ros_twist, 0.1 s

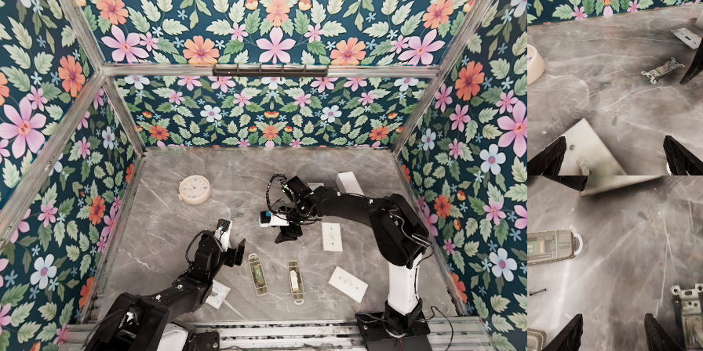R 308 2 54, -5 54 -84, 100 5 -2, 57. L 292 161 84, 80 -37 -48, -42 -91 1, 91. Camera -108 106 923, 61 -8 -79, -11 -99 2

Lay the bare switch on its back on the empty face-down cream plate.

right_twist: {linear: {x: 0.129, y: -0.012, z: 0.052}, angular: {x: 0.02, y: -0.04, z: 0.05}}
right_gripper: {position: 0.056}
left_twist: {linear: {x: 0.000, y: 0.000, z: 0.000}, angular: {x: 0.00, y: 0.00, z: 0.00}}
left_gripper: {position: 0.092}
